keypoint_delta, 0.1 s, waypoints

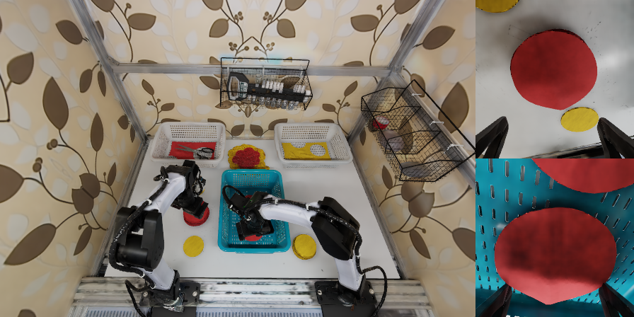R 69 877 300, 2 100 -5, 97 -1 23, 88. L -187 815 371, -2 100 -5, 91 0 -41, 92. Camera 900, 0 79 62, 100 0 0

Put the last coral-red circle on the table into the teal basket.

R500500500495500499505500501 L500500499504500500496499503
